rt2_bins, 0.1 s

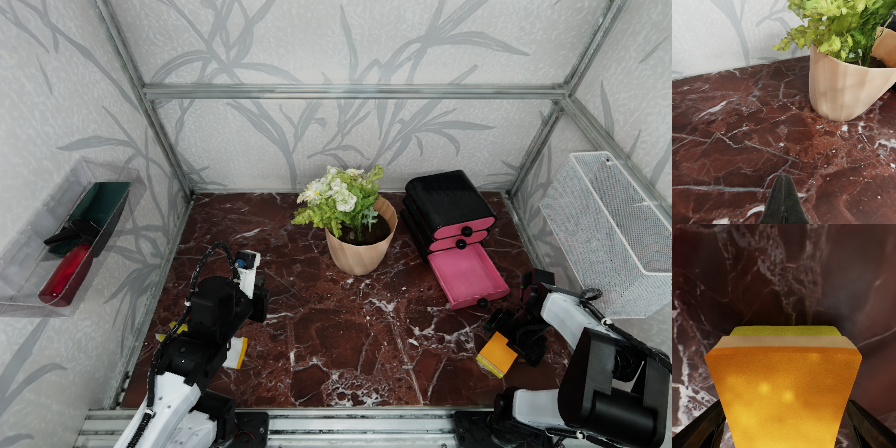R 179 -365 34, 0 1 -100, -73 -69 -1, 84. L 264 224 208, 86 -27 -43, -30 -95 1, 0. Camera -131 57 882, 64 0 -77, 0 -100 0

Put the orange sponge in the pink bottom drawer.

0 128 128 128 128 128 128 119 128 128 128 128 128 128 255
